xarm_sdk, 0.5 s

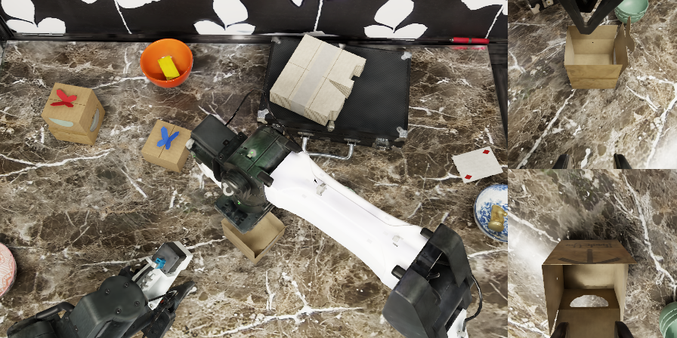R 278 22 139, 10 7 -99, 73 -68 2, 30. L 155 128 158, 55 -52 -65, -69 -72 0, 30. Camera -1 -3 939, 40 2 -92, 1 -100 -2
right.set_servo_cartesian([277.9, 21.9, 139.3, 178.7, -6.8, 47.3])
right.set_gripper_position(272)
left.set_servo_cartesian([154.9, 128.1, 157.9, -179.7, -49.5, -43.8])
left.set_gripper_position(273)

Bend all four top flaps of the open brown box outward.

right.set_servo_cartesian([272.2, 16.1, 131.9, 180.0, 1.5, 46.2])
right.set_gripper_position(261)
left.set_servo_cartesian([154.9, 128.2, 157.6, -179.7, -49.4, -43.8])
left.set_gripper_position(279)
